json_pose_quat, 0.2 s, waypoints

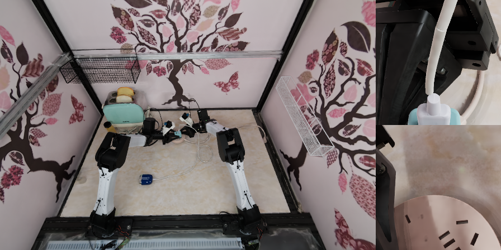R 516 -12 43, 9 89 -44, 92 -25 -30, 0. L 478 13 56, 22 -92 -33, -97 -23 -1, 26. Camera -123 -56 869, 64 0 -77, -2 -100 -1
{"right": {"position": [0.516, -0.012, 0.043], "rotation": [0.415, -0.719, -0.453, -0.325], "gripper": 0.000}, "left": {"position": [0.478, 0.013, 0.056], "rotation": [0.356, 0.637, -0.508, 0.457], "gripper": 0.026}}

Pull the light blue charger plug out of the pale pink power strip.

{"right": {"position": [0.510, -0.015, 0.026], "rotation": [0.415, -0.732, -0.446, -0.307]}, "left": {"position": [0.486, 0.006, 0.106], "rotation": [0.347, 0.574, -0.533, 0.515], "gripper": 0.000}}
